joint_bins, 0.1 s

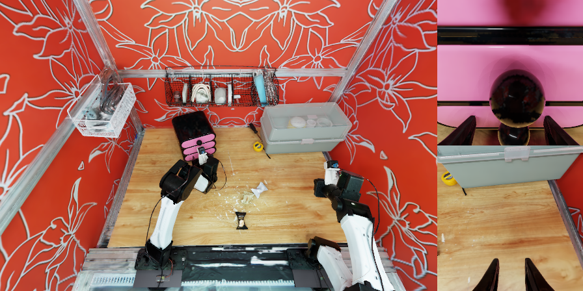R joints -18 45 35 -30 -9 -8, 265 -363 162, 76 -8 -64, -10 -99 1, 31. L joints -29 130 57 53 -49 -15, 495 175 40, 91 36 -22, 37 -93 0, 72. Camera -122 69 874, 64 0 -77, 0 -100 -1

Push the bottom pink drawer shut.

128 128 128 128 128 128 83 128 128 128 128 128 128 200
